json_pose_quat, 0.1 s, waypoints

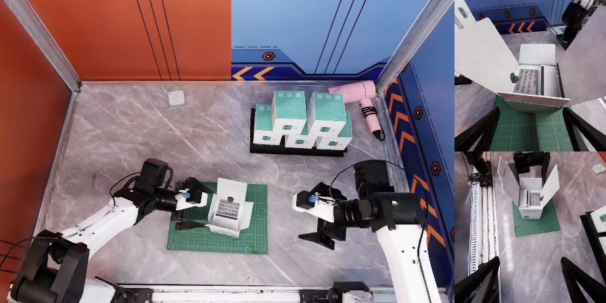R 190 -197 209, 12 63 -77, 98 -20 0, 93. L 242 57 101, -5 -89 -46, -99 9 -6, 93. Camera 6 -14 950, 44 1 -90, 1 -100 -1
{"right": {"position": [0.190, -0.197, 0.209], "rotation": [0.217, -0.728, -0.595, -0.262], "gripper": 0.093}, "left": {"position": [0.242, 0.057, 0.101], "rotation": [0.366, 0.565, -0.641, 0.370], "gripper": 0.093}}

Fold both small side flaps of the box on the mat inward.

{"right": {"position": [0.191, -0.197, 0.209], "rotation": [0.217, -0.729, -0.595, -0.259], "gripper": 0.094}, "left": {"position": [0.243, 0.074, 0.092], "rotation": [0.346, 0.596, -0.627, 0.364], "gripper": 0.094}}
